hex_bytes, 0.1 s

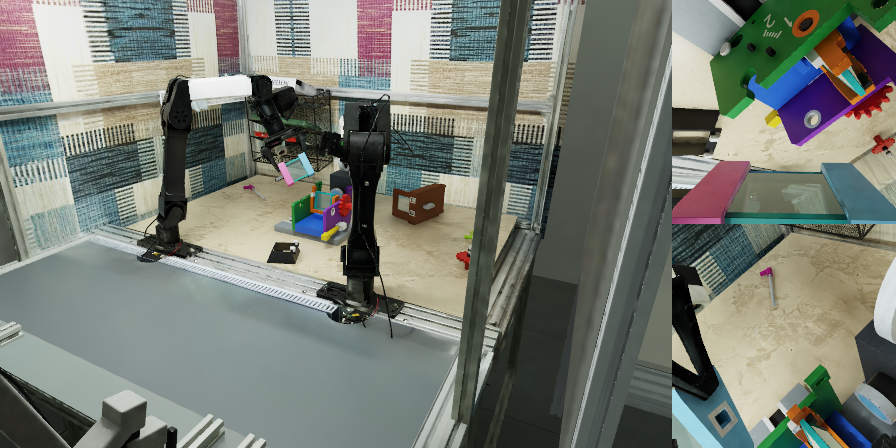R -11 328 1355, -48 40 78, 86 38 33, 93. L -133 351 1370, 44 85 -28, 88 -34 34, 87. Camera 576, 0 37 93, 100 0 0

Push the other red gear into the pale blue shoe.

7D68687E27747DC89C0007C782E82585785F8AC360
